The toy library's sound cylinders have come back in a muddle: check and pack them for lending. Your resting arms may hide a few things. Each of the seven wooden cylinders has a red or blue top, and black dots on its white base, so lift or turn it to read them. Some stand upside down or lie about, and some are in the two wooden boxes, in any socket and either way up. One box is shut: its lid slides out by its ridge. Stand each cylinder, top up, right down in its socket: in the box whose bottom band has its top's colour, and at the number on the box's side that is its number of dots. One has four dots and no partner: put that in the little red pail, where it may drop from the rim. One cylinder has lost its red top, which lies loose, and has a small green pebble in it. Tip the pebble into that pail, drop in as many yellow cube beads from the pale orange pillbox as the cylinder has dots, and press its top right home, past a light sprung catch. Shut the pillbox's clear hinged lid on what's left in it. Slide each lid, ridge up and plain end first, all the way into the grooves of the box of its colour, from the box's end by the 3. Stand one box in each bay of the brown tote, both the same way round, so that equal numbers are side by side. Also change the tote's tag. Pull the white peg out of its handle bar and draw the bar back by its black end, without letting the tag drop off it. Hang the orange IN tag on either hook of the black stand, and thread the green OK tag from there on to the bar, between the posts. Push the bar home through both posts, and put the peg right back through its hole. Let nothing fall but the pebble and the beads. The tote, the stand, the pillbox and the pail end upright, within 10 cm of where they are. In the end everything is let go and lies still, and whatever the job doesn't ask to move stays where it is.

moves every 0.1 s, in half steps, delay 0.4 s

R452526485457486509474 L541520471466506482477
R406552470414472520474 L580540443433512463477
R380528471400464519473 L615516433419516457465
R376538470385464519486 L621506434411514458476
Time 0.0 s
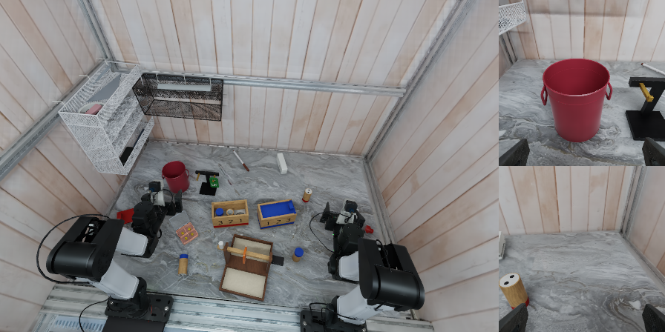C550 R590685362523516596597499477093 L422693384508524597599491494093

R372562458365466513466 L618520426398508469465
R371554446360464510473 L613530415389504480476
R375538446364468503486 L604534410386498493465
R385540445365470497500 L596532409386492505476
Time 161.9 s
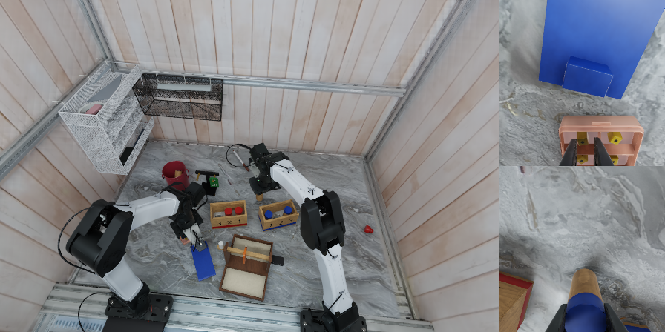C550 R515696388488597522591502542029 L446716350499600503425501434015

L501516506
L501516506
L500514504
L500514504
L500502504
L500488504
L501490506
L501490506
L501490506
L501490506
L501490506
L501490506
L501490506
L501492508
L501494506
L500496504
hold
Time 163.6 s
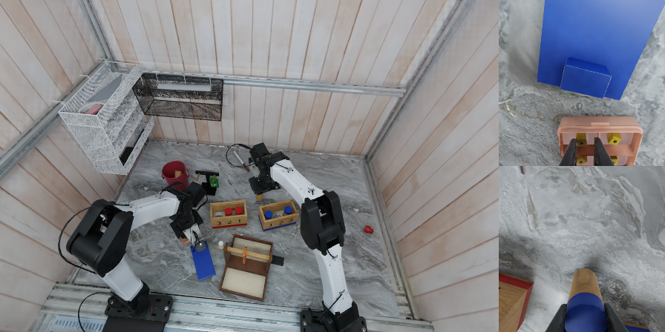C550 R515696388487597522591502542029 L446716350499600503424501435015

hold
L500490502
L500480500
L500482500
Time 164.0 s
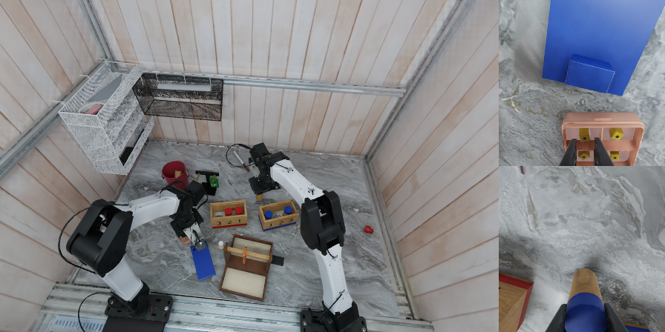C550 R515696388487597522591502542029 L446715351499600503424501435015

L500486498
L496482498502470498500
L492476501504440498500
L490472503506414495508
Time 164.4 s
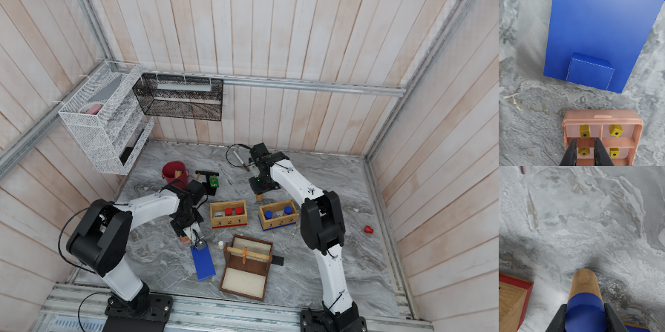C550 R515696388487597522591502542029 L446714351499600503424501435015

L491472505506400495508
L491478505504394496500
L489482505502390496500
L489486505502390496500
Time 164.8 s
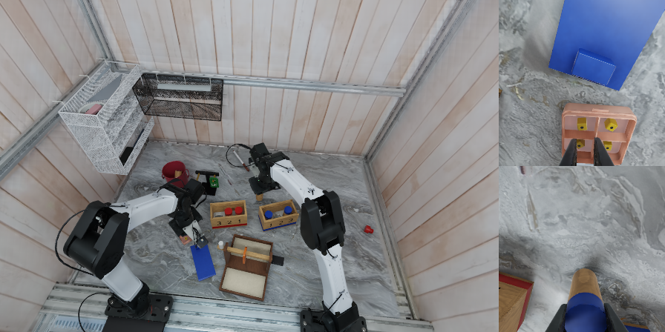C550 R515696388487597522591502542029 L444712351499600503438502421018

L489486505502388496500
L491486507504388496500
L491486507504388496500
L491488509504388496500
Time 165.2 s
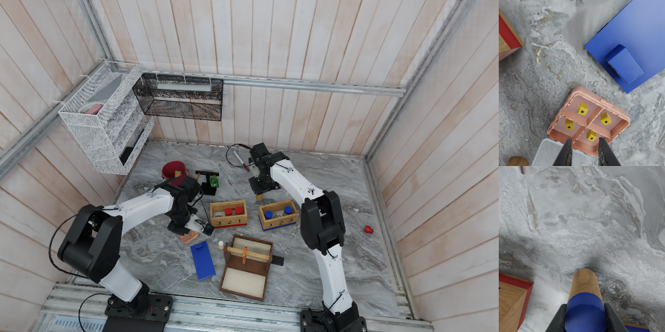C550 R515696388487597522591502542029 L441710350498600503484502401023

L491488509504388496500
L491490511504388496500
L491490511506388495500
L491492513506388495500
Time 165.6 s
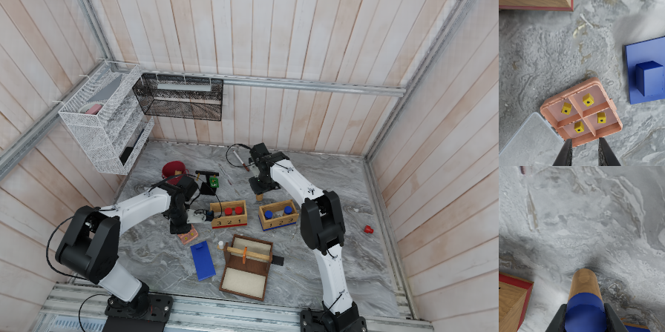C550 R515696388487597522591502542029 L438709348498600501535502406023

L491494511506388495500
L491496511504386496500
L491498511504386498500
L489502509502388498500
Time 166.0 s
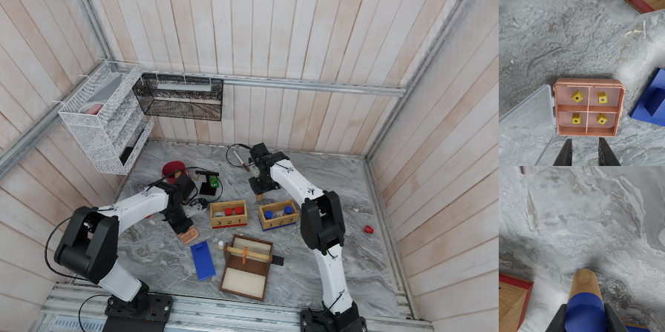C550 R515696388487597522591502542029 L436708346498600499578501437023

L489504509502388498500
L487510510502388500500
L489516509500388500500
L489522509500390502491
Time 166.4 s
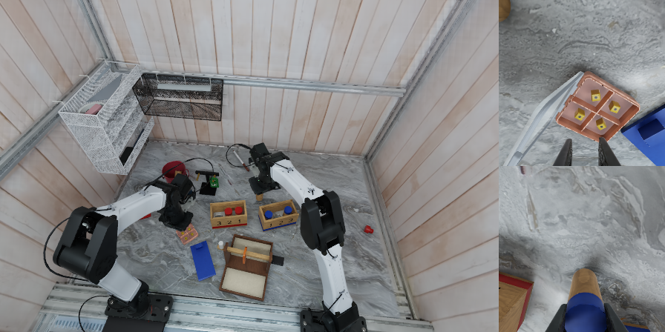C550 R515696388487597522591502542029 L435708345500600499599500485023

L489528507498390502491
L489540505498420502495
L490550503498450504500
L490544501498474504500
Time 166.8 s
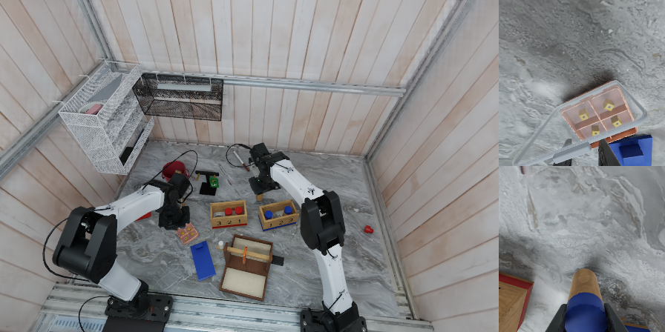C550 R515696388487597522591502542029 L436709345502600498593499536019

L494532501500486504500
L494518503502490504500
L494514501502494504500
L494514497500494504500
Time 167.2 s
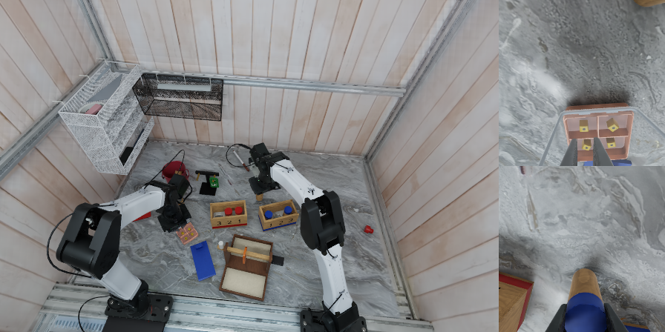C550 R515696388487597522591502542029 L437713345503600497578500563014

L492514497500496504500
L492512497
L494508501
L494506503
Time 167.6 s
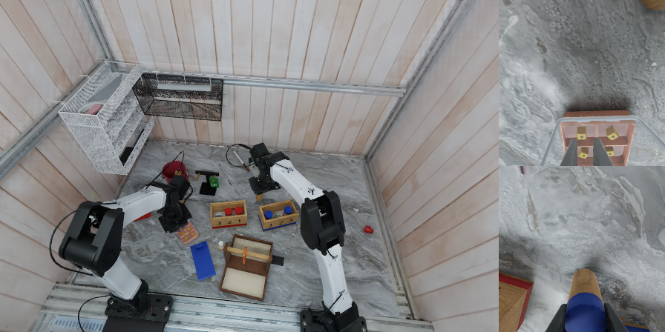C550 R515696388487597522591502542029 L437714346504600498576499565014

L494504501
L496502500
hold
hold
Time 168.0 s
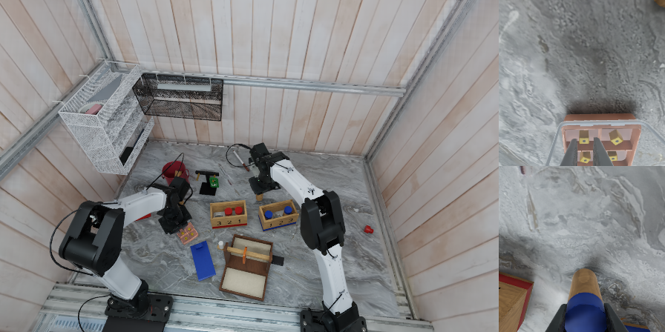C550 R515696388487597522591502542029 L437715345503600498575499566014

hold
hold
hold
L504502498
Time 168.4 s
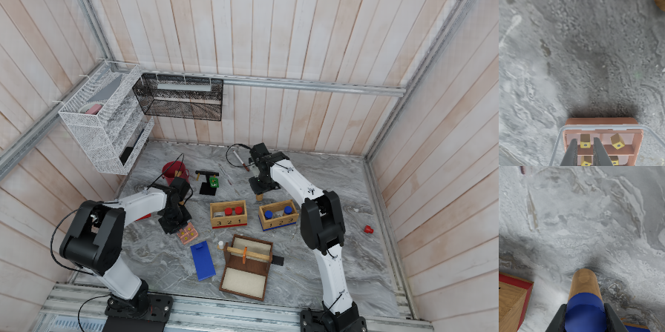C550 R515696388487597522591502542029 L436716345502600498575500566014

L507506495500498500500
L508512497
L506516497
L506516499
L506516499
L506510501
L506506501
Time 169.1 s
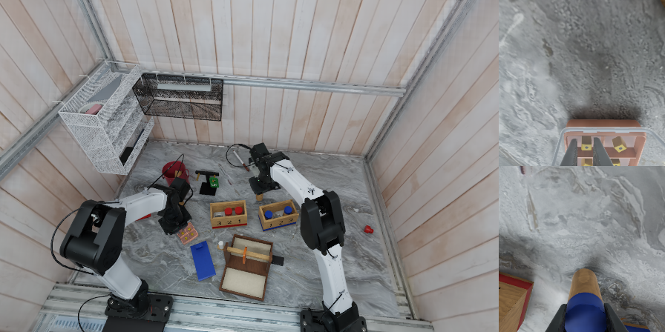C550 R515696388487597522591502542029 L436717345502600498574500567014

L506502501
L504502500
L504502500
L504502500
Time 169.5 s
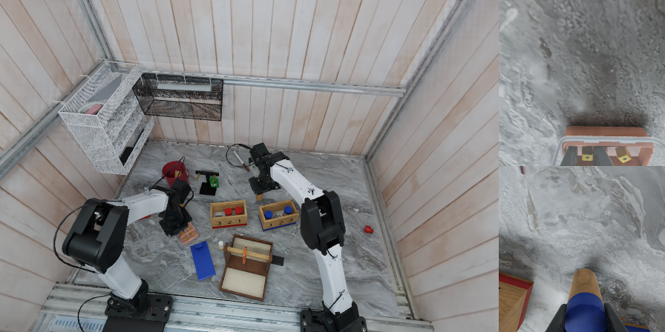C550 R515696388487597522591502542029 L436719345502600498574500567014

hold
hold
hold
hold
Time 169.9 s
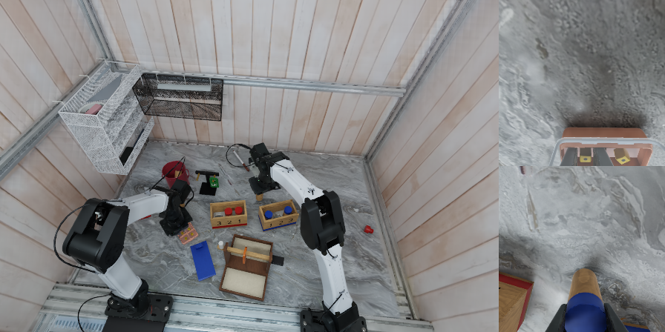C550 R515696388487597522591502542029 L437719345502600498574500567014

R511456477499470494490 L500500498500500500486
R521412455500438486490 L500500498500500500486
R530380442502414484490 L500500498500500500494
R532352442509404487490 L500500498500500500494
R536362442509400489490 L500488500500500500494
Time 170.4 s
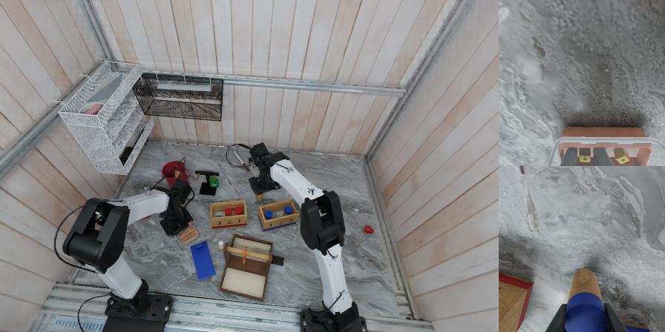C550 R515696388488597522590502543029 L437719345502600498574500567008

R537392437505398487490 L502476502
R537430433498396484490 L502466502
R534454432496394484490 L502454504
R533474436494396487490 L503456510
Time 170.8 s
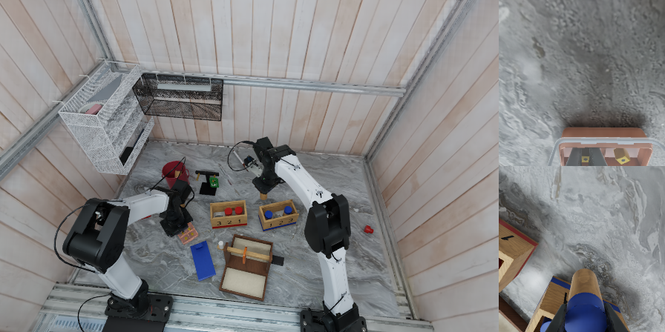C550 R518680382487597519565494576029 L437719345502600498575500567008

R531482440495396491490 L503464512
R535520434485408494490 L503474510
R536556427473420493490 L503478508
R525548441477446497490 L503478510
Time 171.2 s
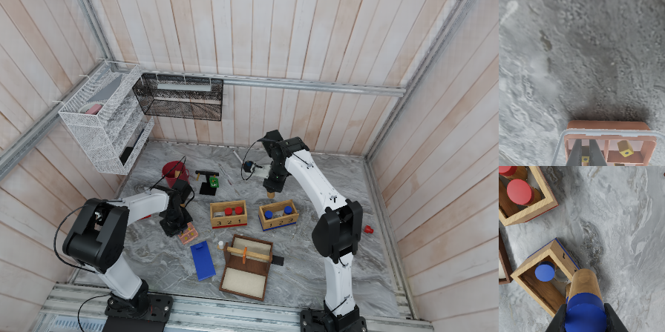C550 R521673376488598513522490597029 L437717344501600496575502567008

R512520462486466500490 L503478512
R501496478494482505490 L503480512
R498490482496490504490 L503486508
R498490482496494504490 L500494502
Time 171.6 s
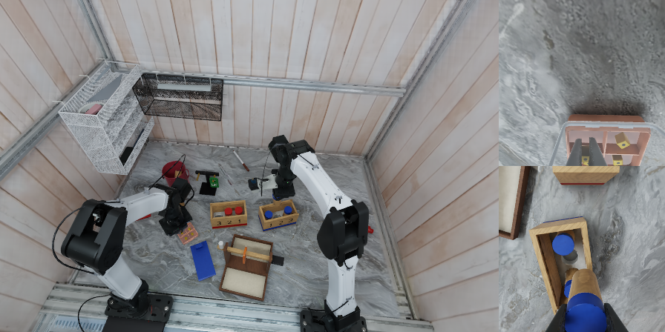C550 R526680368491600499483499599029 L437716344501600496575502567008

R498490482494496505490
R500490484496498504490
R500490486
R503492490
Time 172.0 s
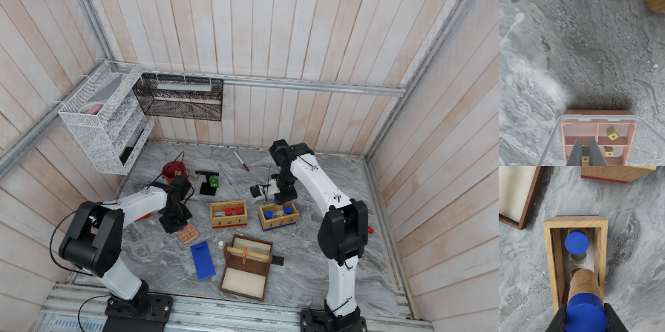C550 R525681367491600498477500597029 L437713345502600498575500567008

R503496494
hold
R502504500
hold
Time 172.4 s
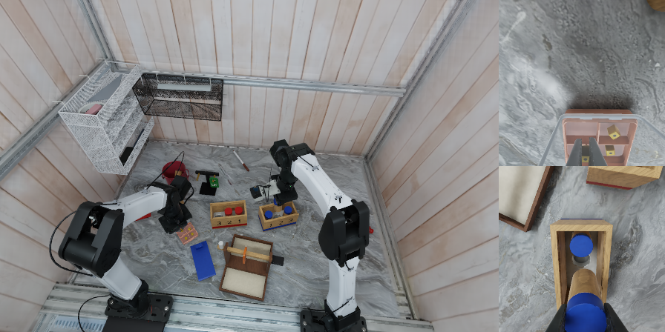C550 R525679365489599497475500597029 L437713345502600498575500567008

hold
hold
R497514510504504500490
R494526521508508499490
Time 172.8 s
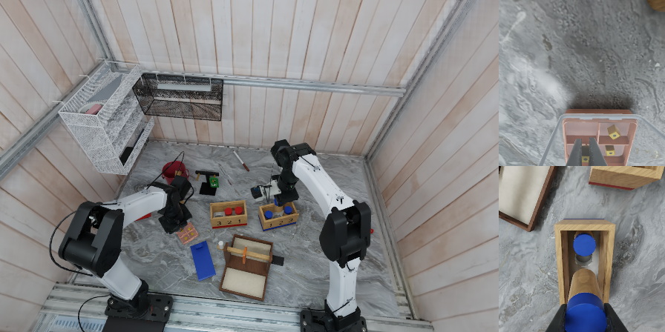C550 R525679365489599496476501597029 L437713345502600498575500567008

R496544521510518499490
R497552523512526501490
R501556512510530499490
R505554509510532499490
R504544516512534499490
R503538524516536500490
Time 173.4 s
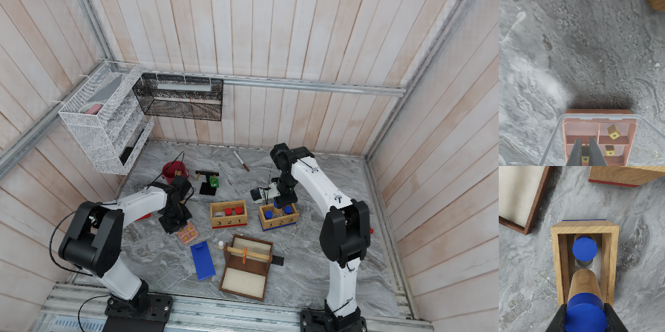C550 R526686364489599495481503598029 L437713345502600498575500567008

R501520526514528498490
R501510524512518499490
R499510524510510497490
R500510520508506497490
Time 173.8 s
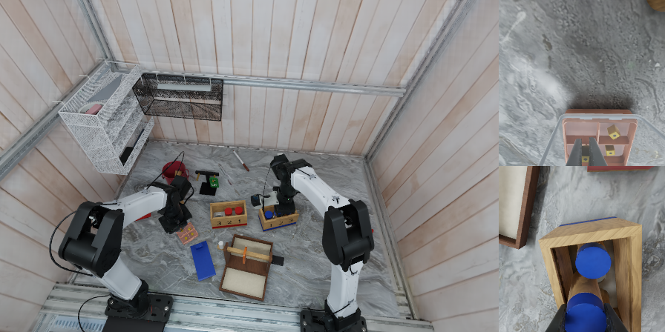C550 R527695363489599497495503600029 L437713345502600498575500567008

R500510520508506497490
R500510520508504497490
R500510520508504497490
R500508516506502497490
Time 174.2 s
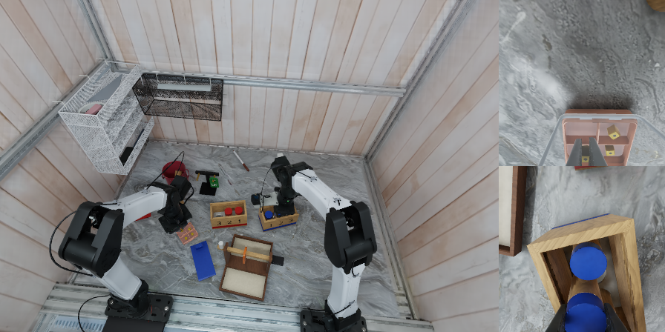C550 R527695363489599499501501600029 L437713345502600498575500567008

R500506502
R501506494
R501506492
R501506492
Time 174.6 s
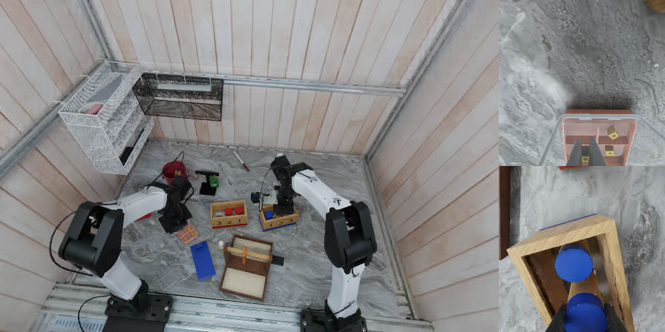C550 R527695367489599505503495600029 L437713345502600498575500567008

R501504492
R501500494
R501498494
hold
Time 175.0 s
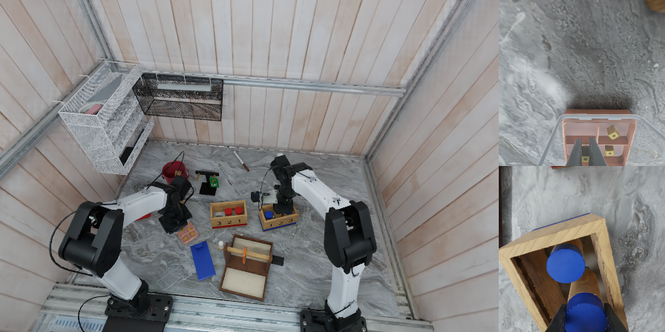C550 R527696367490599505503495600029 L437713345502600498575500567008

hold
hold
hold
R498498502
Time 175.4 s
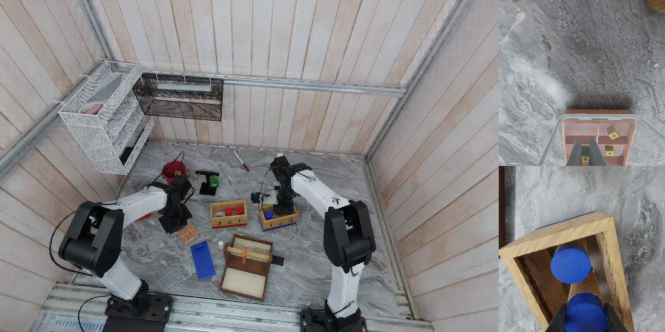C550 R528696366490599503503497600029 L437713345502600498575500567008

R498498502
R498498502
R496498502
R496498502
R498498502
R496500502
R494502503
R494508503
R496514504
R496514502
R496512500
R494512497494458499490
R491512493488418497490
R489510491485392496490
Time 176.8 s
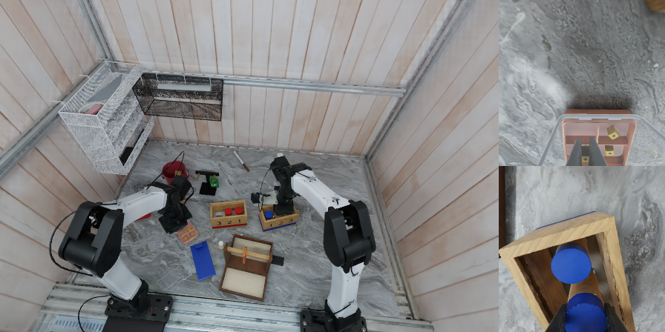C550 R528697366490599504503497600029 L437713345502600498575500567008

R490508487483384496490
R490510485494462501490
R492512485503540506490
R496516486503564512490
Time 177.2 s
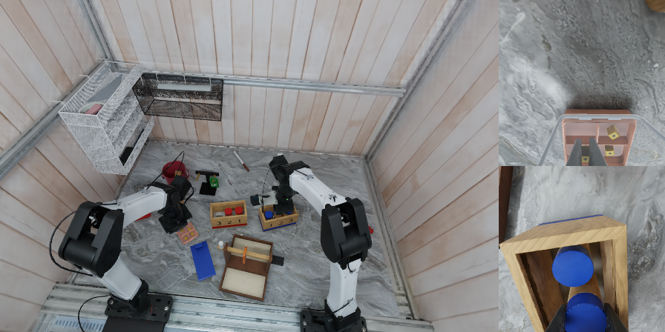C550 R526697367492600498477500597029 L437713345502600498575500567008

R501518492500562518490
R500514498498540514490
R498500502501524512490
R496490500503512508490
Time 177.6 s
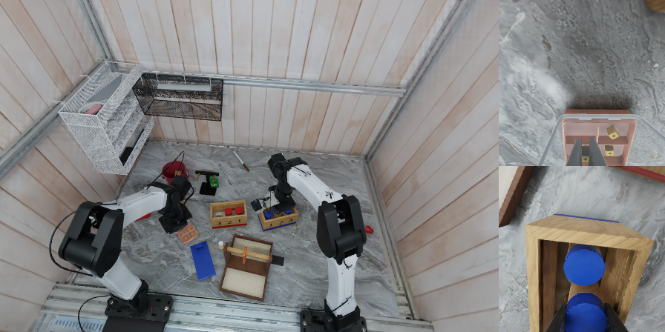C550 R526698366492600497472500596029 L437713345502600498575500567008

R496490498503506506490
R496488498503504506490
R496488498503504506490
R496488500503502506490
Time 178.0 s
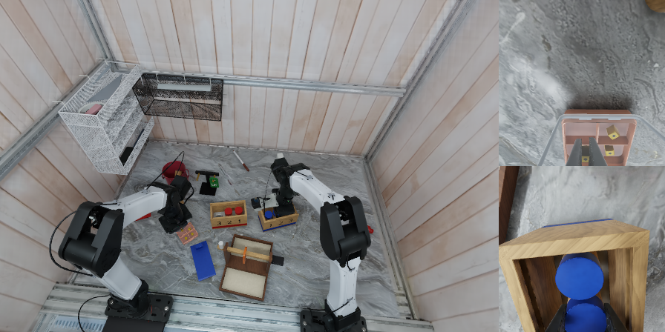C550 R527701366488599497487501599029 L437713345502600498575500567008

R496488500
R496492500
R496496498
R498500500
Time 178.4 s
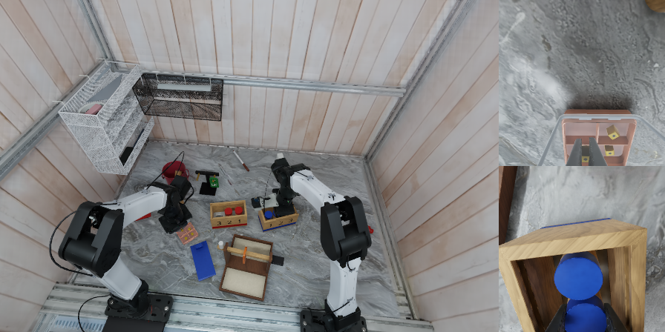C550 R527701366486599498489501599029 L437713345502600498575500567008

hold
hold
R502506500498484502490 L494454503502492500494
R506510499497468506490 L488408503504482498494
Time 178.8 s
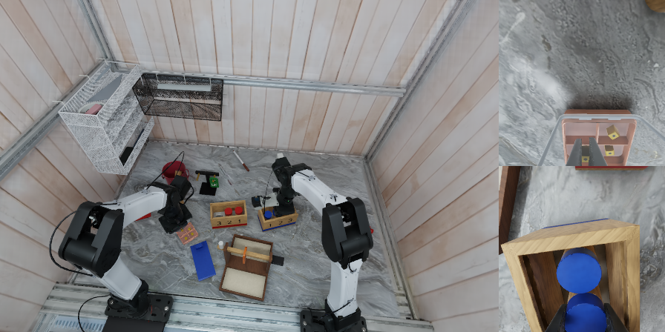C550 R526700366485599498489500599029 L437713345502600498575500567008

R510514499495470513490 L485372526509470495494
R512518501494478515490 L478364539511460495494
R508520501495486509490 L471392564506450495494
R506522499494490503490 L467420584501444494494
R504524498496492498514 L463490597490444497494
R504524498496494496507 L463552599480446498494
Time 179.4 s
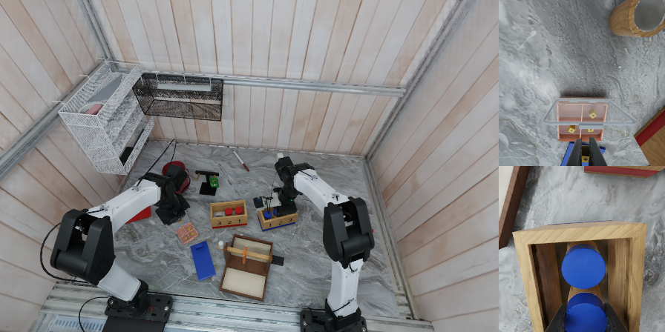C550 R527699366479598496480499598029 L437696353505599509567490573008

R504524498496496496500 L469614564468456502494
R507524495493496495500 L476638537464466502494
R511504487489496495500 L485598514476480501494
R512478481487498493500 L493550509488488499494
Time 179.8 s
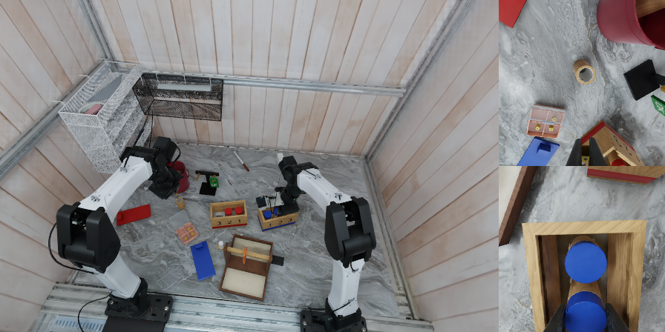C550 R526698366476597496477498597039 L433686372505599515545485588008

R509450489493500495500 L497512508500492498494
R508432497498500496500 L499504506
R506448501 L498506502
R508466497 L498506500
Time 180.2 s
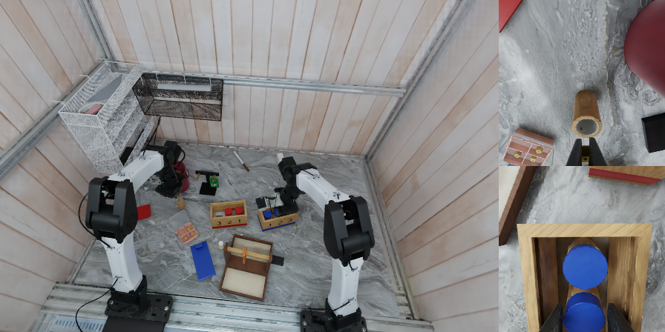C550 R527700366476597494475500597036 L431703376502600499534500594008

R509482491 L498506498
R507486493 L500506498
R560470493506512485500 L500506498
R614454493513524472500 L502506498
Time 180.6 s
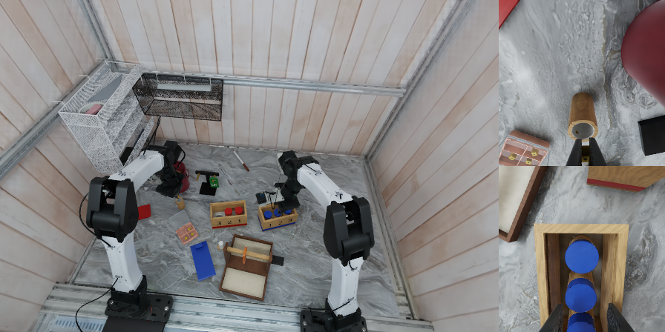C550 R526693366476597494475500597036 L431702376502600501533499595008

R658452490516536462513 L502506498
R676456486515540458513 L500506498
R673476482509542457508 L500506498
R671496479503542455500 L500504498
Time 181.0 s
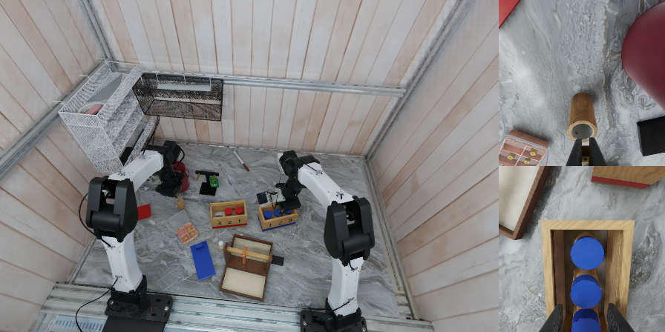C550 R532692366480598494478501598036 L431702377503600501531498595008

R669508479499544456500
R669510481499544456500
R667514485501544454500
R666518487499542454500
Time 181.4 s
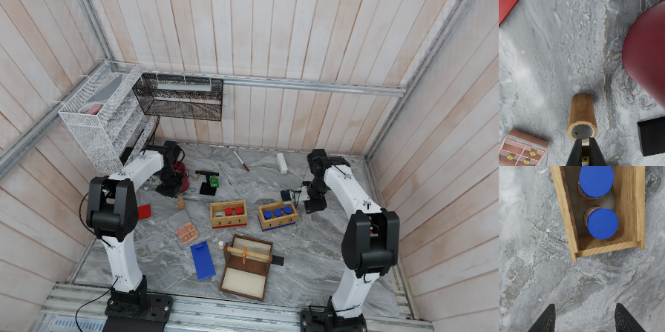C550 R559688364497600502500498600048 L431703377503600500531499595008

R664532487495542456500
R662546490491540457500
R649570485484538464500
R637580482480534468500
